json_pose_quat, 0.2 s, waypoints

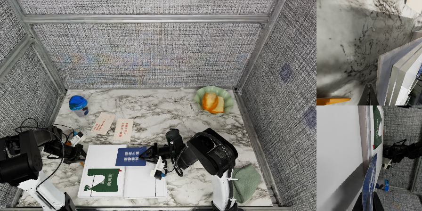R 243 25 62, -7 96 -26, 5 26 96, 13. L 249 295 31, 1 -64 -77, 3 -77 64, 0. Camera -124 -53 888, 64 0 -77, 0 -100 0
{"right": {"position": [0.243, 0.025, 0.062], "rotation": [0.043, 0.004, -0.794, -0.607], "gripper": 0.013}, "left": {"position": [0.249, 0.295, 0.031], "rotation": [0.340, 0.940, 0.018, -0.001], "gripper": 0.000}}

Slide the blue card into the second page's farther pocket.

{"right": {"position": [0.257, 0.028, 0.078], "rotation": [-0.004, -0.017, -0.825, -0.565], "gripper": 0.028}, "left": {"position": [0.250, 0.296, 0.030], "rotation": [0.339, 0.941, 0.016, 0.001]}}
